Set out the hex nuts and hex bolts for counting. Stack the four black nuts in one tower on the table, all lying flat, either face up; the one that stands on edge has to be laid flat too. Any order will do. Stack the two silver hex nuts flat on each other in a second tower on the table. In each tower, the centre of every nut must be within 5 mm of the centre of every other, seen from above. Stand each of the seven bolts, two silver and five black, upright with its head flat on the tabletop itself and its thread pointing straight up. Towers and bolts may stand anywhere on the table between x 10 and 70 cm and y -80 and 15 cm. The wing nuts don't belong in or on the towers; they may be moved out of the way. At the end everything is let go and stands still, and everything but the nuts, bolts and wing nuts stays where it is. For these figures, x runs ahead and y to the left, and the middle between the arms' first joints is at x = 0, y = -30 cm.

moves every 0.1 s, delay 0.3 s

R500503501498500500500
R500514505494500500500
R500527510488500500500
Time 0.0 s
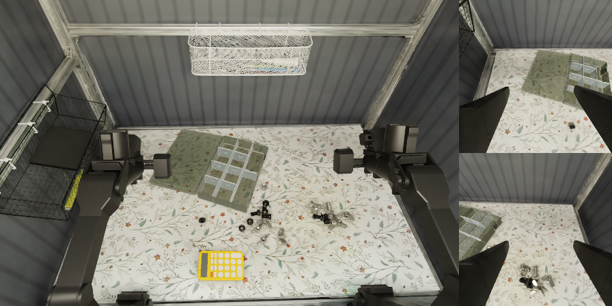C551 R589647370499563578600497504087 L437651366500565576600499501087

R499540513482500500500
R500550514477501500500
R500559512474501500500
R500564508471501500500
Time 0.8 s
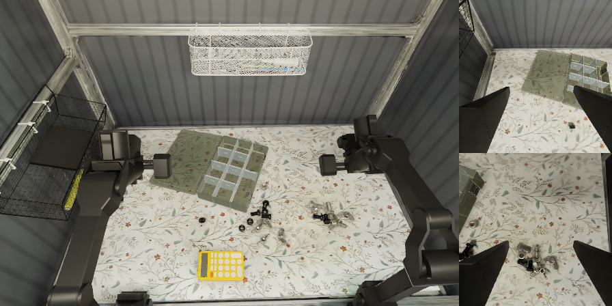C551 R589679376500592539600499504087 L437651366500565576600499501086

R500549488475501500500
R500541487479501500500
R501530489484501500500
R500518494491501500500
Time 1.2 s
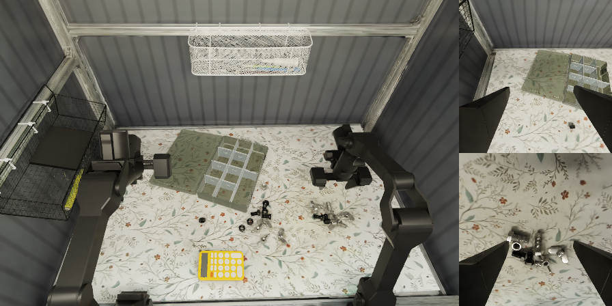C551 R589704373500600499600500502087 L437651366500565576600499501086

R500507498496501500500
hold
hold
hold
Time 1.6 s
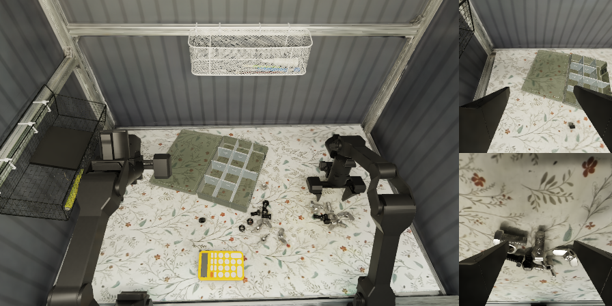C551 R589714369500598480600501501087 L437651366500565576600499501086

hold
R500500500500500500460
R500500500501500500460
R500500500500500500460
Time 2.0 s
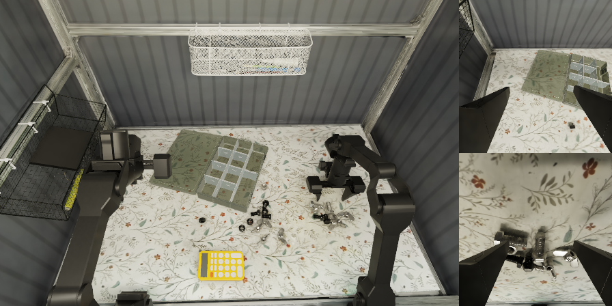C551 R589714370499598480600501501087 L437651366500565576600499501086

R500500500500500500474
R500499500500500500495
hold
hold
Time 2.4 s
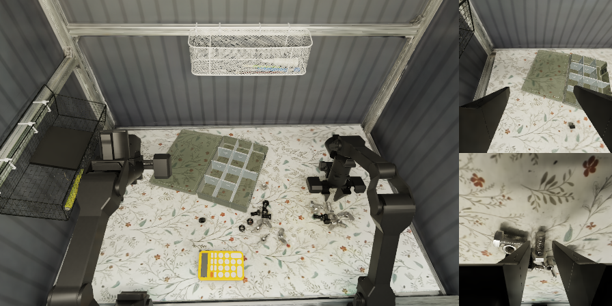C551 R589714369499598480600501501027 L437651366500565576600499501086

hold
hold
hold
R501504499497501500500
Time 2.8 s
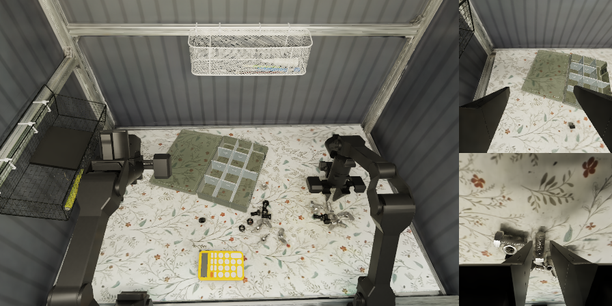C551 R589714369499598480600501500022 L437651366500565576600499501086

R500508497494503500500
R500509497496503500500
R499509497
R500509497
R500508498
R500507498
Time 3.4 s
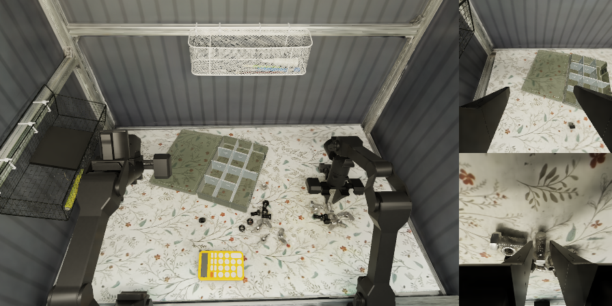C551 R589717368499597475600500497022 L437651366500565576600499501086

R500505499
R500504499
R500502500
R500501500499499500485
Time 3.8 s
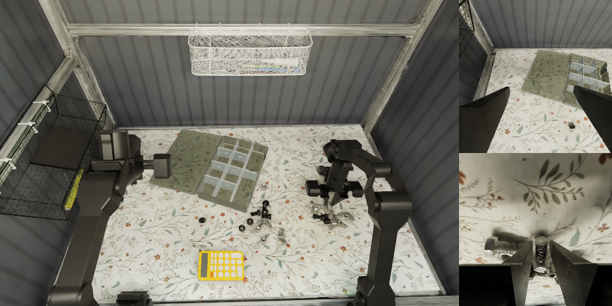C551 R589720368499597476600500497022 L437651366500565576600499501086

R500500500500499500485
R500500500500500500494
R500500500500500500495
R500500501500500500495
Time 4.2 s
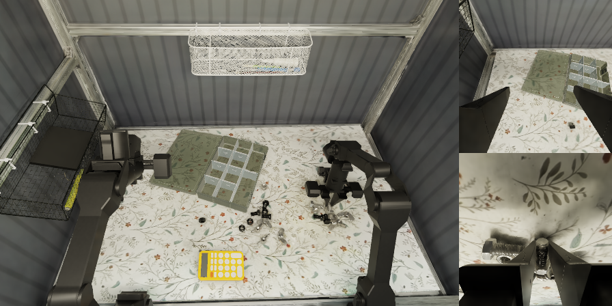C551 R589721367499597475600500497014 L437651366500565576600499501086

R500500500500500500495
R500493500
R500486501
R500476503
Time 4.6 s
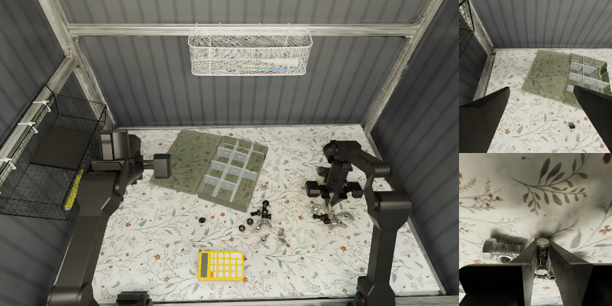C551 R589721367499597476600500497013 L437651366500565576600499501086

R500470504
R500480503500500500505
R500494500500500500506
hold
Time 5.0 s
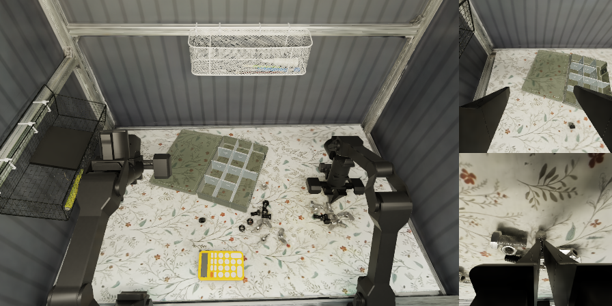C551 R589714368499597475600500497002 L437651366500565576600499501086

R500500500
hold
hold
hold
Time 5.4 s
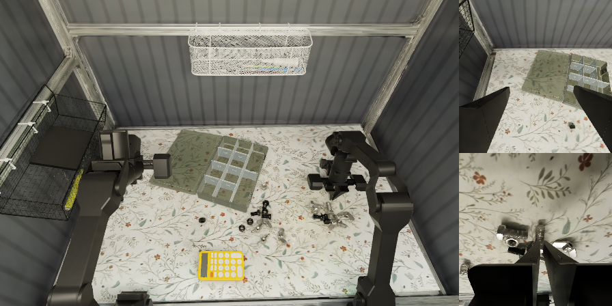C551 R589711369499597475600500497004 L437651366500565576600499501086

hold
R500504501495500500520
R500507501491500500520
R500509501490500500510
R500508499495500500500
R500507499
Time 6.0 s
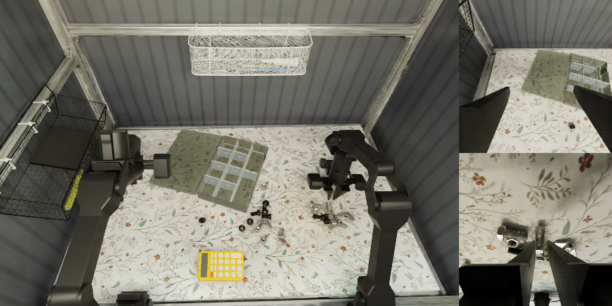C551 R589712369499596472600500497021 L437651366500565576600499501086

R500507498
R500505498
R500504498
R500504499
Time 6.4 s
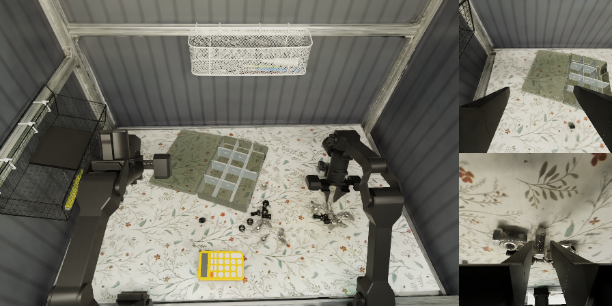C551 R589715368499594465600500497023 L437651366500565576600499501086

R500504498
R500504498
R500505498
R501503499
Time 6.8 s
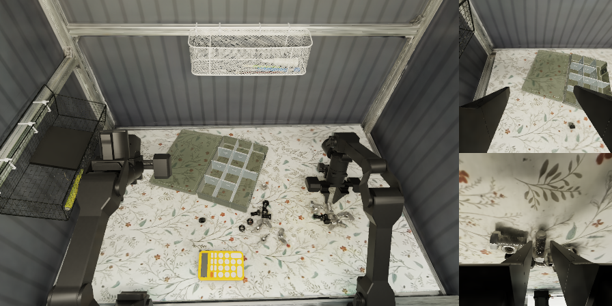C551 R589717368499594466600500497023 L437651366500565576600499501086

R500503499
R500504499
R500504498
R500503498
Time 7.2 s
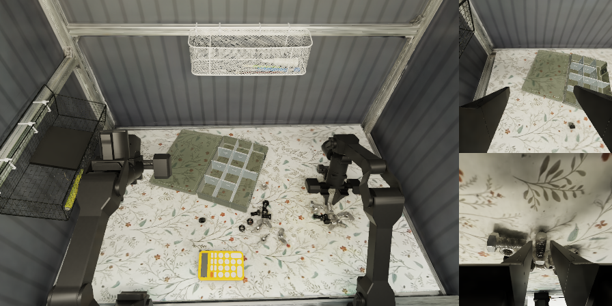C551 R589718367499594466600500497023 L437651366500565576600499501086

R500504499
R500504499
R500503499
R500503499
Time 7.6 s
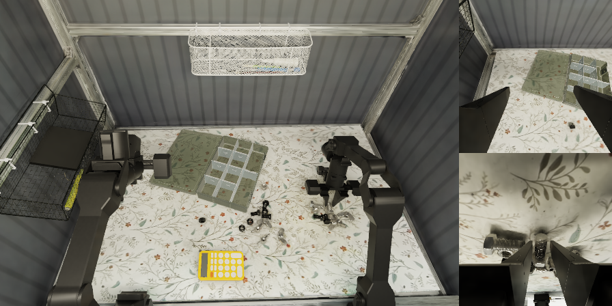C551 R589719367499594466600500497023 L437651366500565576600499501086

R500501500500500500484
R500501500500500500484
R500500500499500500494
R500500500499500500495
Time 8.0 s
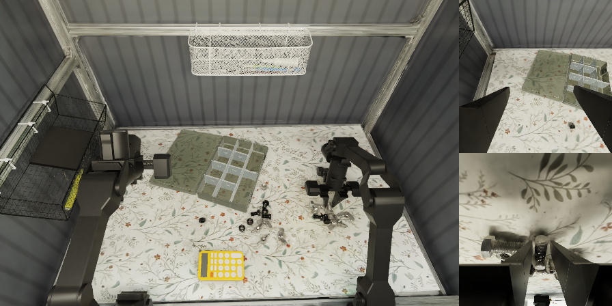C551 R589720366499594466600500497019 L437651366500565576600499501086

R500501500500500500495
R500500500500500500495
hold
hold
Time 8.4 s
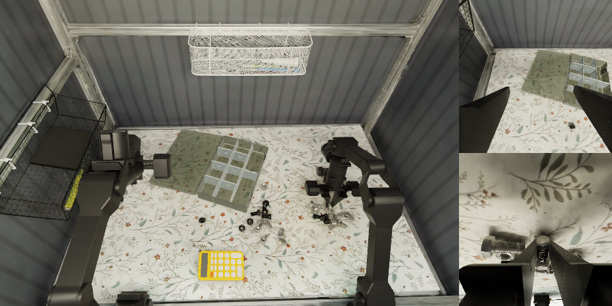C551 R589720366499594465600500497013 L437651366500565576600499501086

hold
hold
R500493501
R500486502
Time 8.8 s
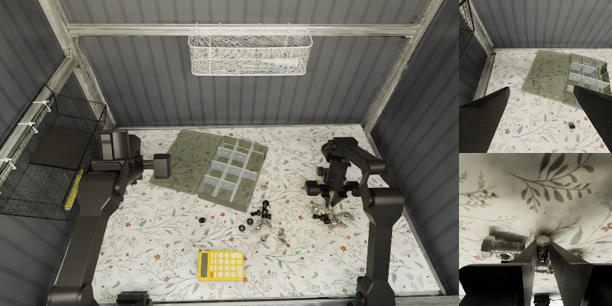C551 R589721366499594465600500497013 L437651366500565576600499501086

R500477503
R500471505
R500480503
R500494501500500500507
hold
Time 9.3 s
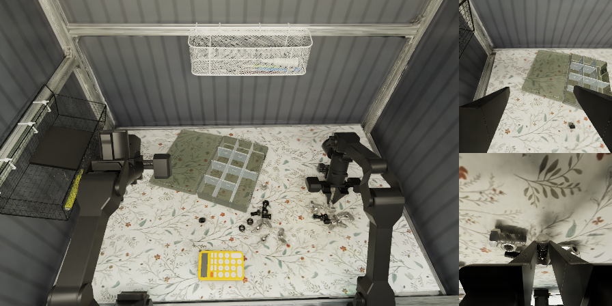C551 R589714368499594465600500497006 L437651366500565576600499501086

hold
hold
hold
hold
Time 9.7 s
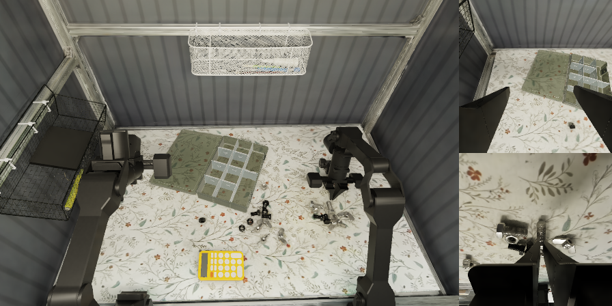C551 R589711368499594465600500497004 L437651366500565576600499501086

hold
R501505499505498500521
R502511498511497500521
R501514498508498500511
R500512498
R500511496
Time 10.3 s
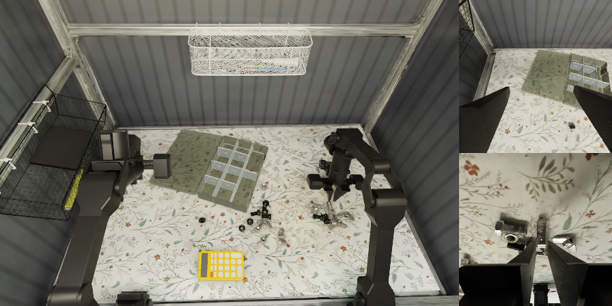C551 R589712367499595468600501499021 L437651366500565576600499501086

R501512497
R500507499
R500506498
R499507498
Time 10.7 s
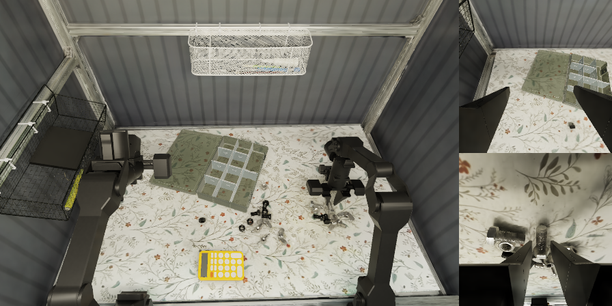C551 R590717366499596473600501500024 L437651366500565576600499501086

R500507498
R500505499
R500503499
R500502500
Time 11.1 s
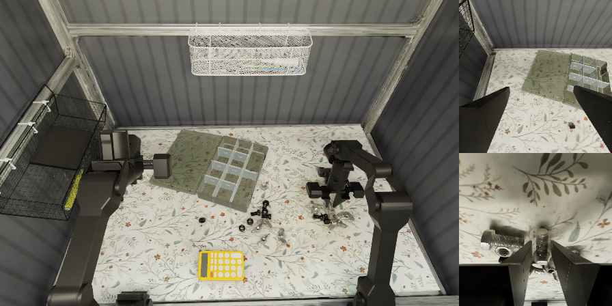C551 R590720366499596473600501500024 L437651366500565576600499501086

R500501500500500500476
R500500500500500500476
R500500500500500500487
R501500500500500500488
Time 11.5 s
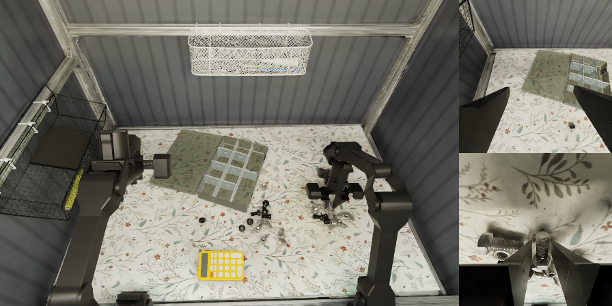C551 R590721366499597474600501500019 L437651366500565576600499501086

R500500500500500500488
hold
R500499500
R500497501
R500494501
R500492501
R500491501
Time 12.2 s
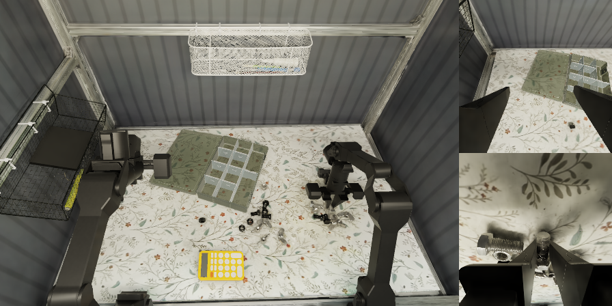C551 R590721366499597474600501500013 L437651366500565576600499501086

R500489502
R499487501
R500485501
R500490501
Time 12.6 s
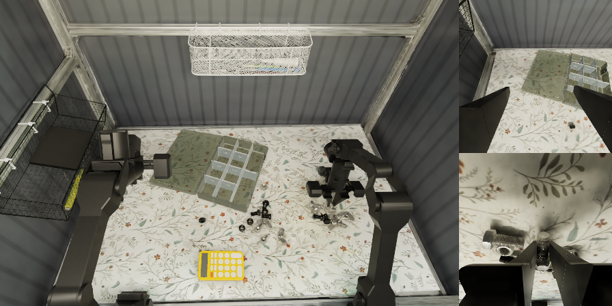C551 R590718366499596474600501500013 L437651366500565576600499501086

R500496501
hold
hold
hold
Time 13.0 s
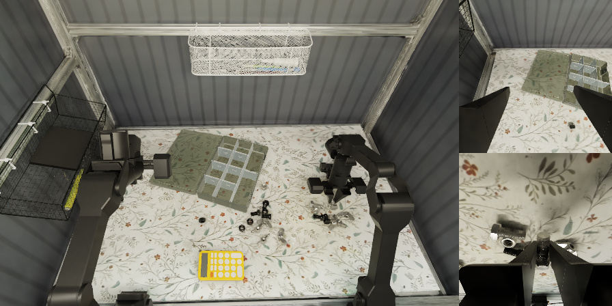C551 R590714367499597474600501500013 L437651366500565576600499501086

R505495506507502501490
R509490513513504502490
R511492515517505503490
R509497514517504503490
R509500511516503502490
R509500513517503502490
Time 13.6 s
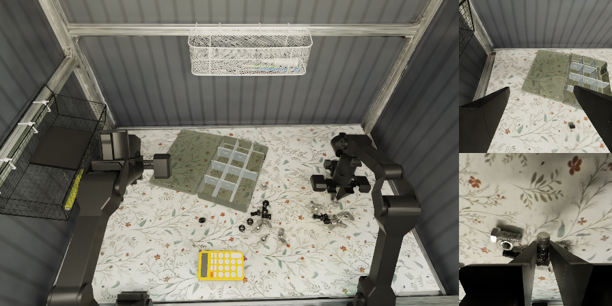C551 R592711370497599485600502496013 L437651366500565576600499501086

R509499513518503502490
R509499513518503502490
R509500512517502501490
R509499512517502501490
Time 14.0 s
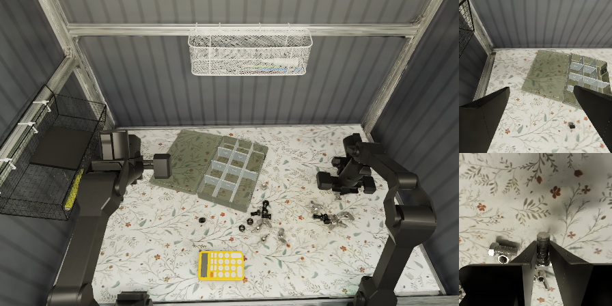C551 R596711375494599508600507493013 L437651366500565576600499501086

R509500512517502500490
R509499513518502500490
R509499512518501500490
R509498512518501500490
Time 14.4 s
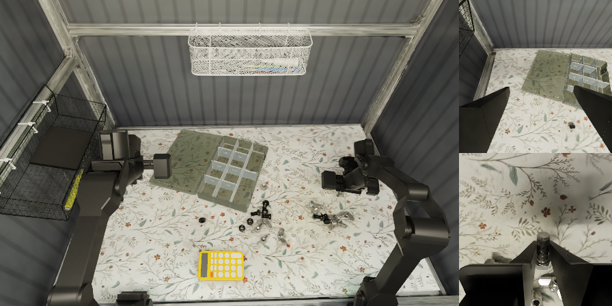C551 R600711380493594532599510491013 L437651366500565576600499501086

R510498512517501499490
R509499512517501499490
R509499512517501498490
R509499511518500498490
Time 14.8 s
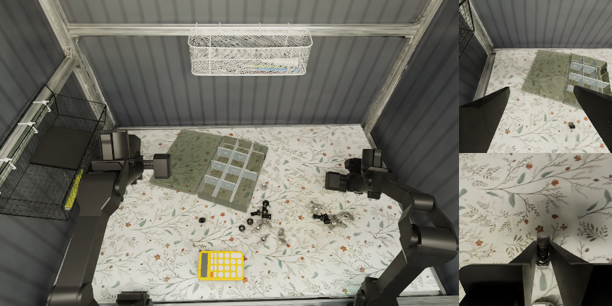C551 R603711384494584554599512492013 L437651366500565576600499501086

R510498511518500498490
R509499511517500498490
R509499512517500497490
R508499511517500497490
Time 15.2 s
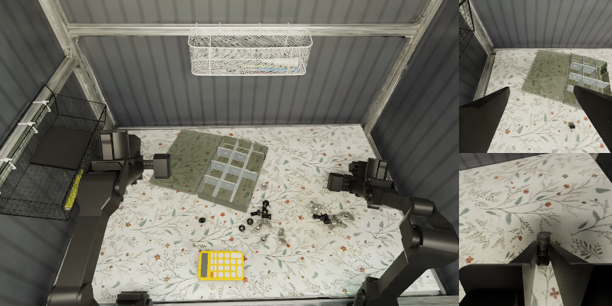C551 R607710389497568573599511494013 L437651366500565576600499501086

R509500511517499496490
R510501511517499496490
R507504508517499496490
R504506505517499496490
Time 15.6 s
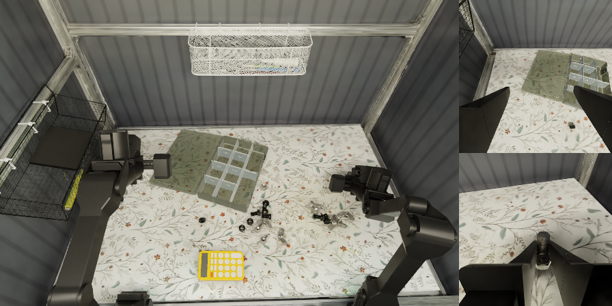C551 R611710394499549587600509496013 L437651366500565576600499501086

R502507502517498495490
R500507501516498495490
R500506500510499497490
R500505500503500499490
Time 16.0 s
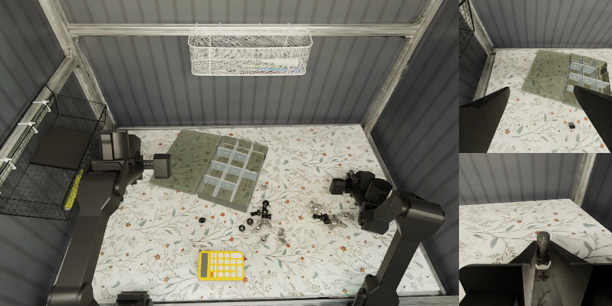C551 R613712397500527596600503499013 L437651366500565576600499501086

R500504500
R500503500
R500501500500500500515
R499501500500499500515
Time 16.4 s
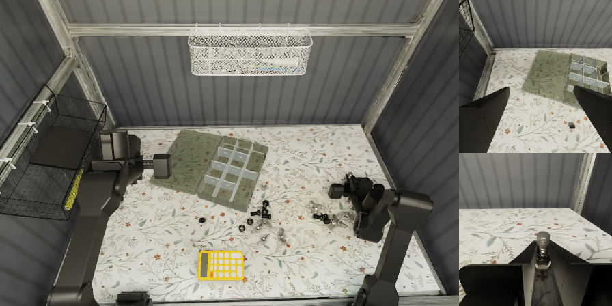C551 R613714397500516599600500500013 L437651366500565576600499501086

R500499500500499500514
hold
R500495496
R500490493
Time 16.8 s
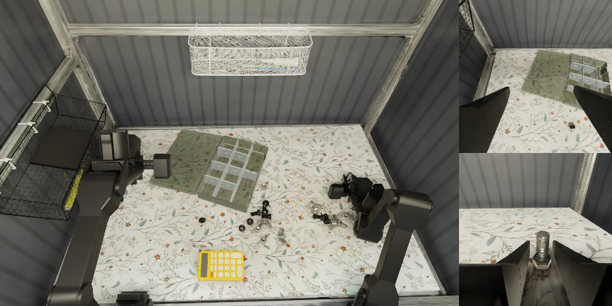C551 R613714397499516599600500501028 L437651366500565576600499501086

R499484489
R499480486
R500478485
R500479485
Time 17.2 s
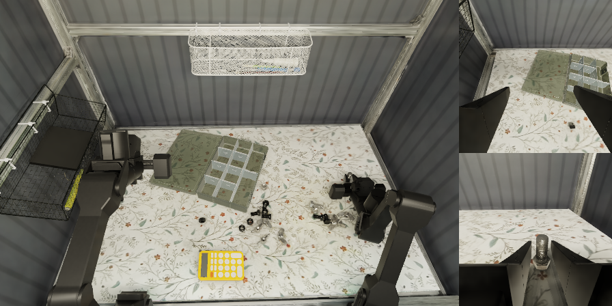C551 R613711396499516599600500501026 L437651366500565576600499501086

R494481486496500507507
R487485487491500514507
R484487487489500517500
R485488487489501518500
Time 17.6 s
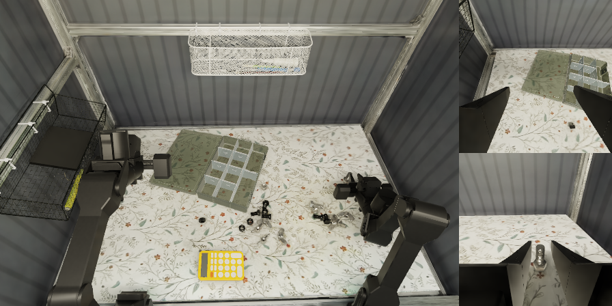C551 R613702390499516599600501501027 L437651366500565576600499501086

R485487487489501517500
R485487487489501517500
R485486487489502516500
R485486487488503517500
